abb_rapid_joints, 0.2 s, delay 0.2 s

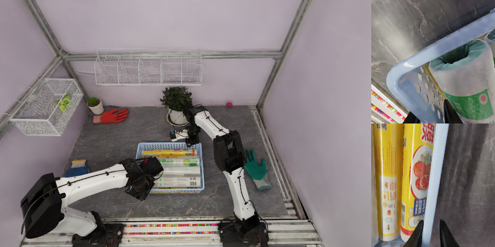R joints 24 134 117 -72 -12 -73, 409 -82 65, -6 21 -98, 99 12 -3, 22. L joints -53 83 52 -55 -4 -116, 154 117 69, 6 0 -100, 89 -46 6, 31. Camera -114 -61 879, 63 -1 -77, -1 -100 0
T_ROB_R: MoveAbsJ [23.8,133.6,117.3,-71.5,-12.1,-73.3], vmax, fine, tool0;
T_ROB_R: g_MoveTo 21.7;
T_ROB_L: MoveAbsJ [-52.9,83.5,52.1,-55.4,-3.8,-115.8], vmax, fine, tool0;
T_ROB_L: g_MoveTo 30.8;

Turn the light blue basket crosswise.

T_ROB_R: MoveAbsJ [23.3,132.8,125.8,-82.1,-12.2,-67.3], vmax, fine, tool0;
T_ROB_R: g_MoveTo 21.9;
T_ROB_L: MoveAbsJ [-52.4,81.1,59.9,-66.4,-4.4,-114.7], vmax, fine, tool0;
T_ROB_L: g_MoveTo 31.7;
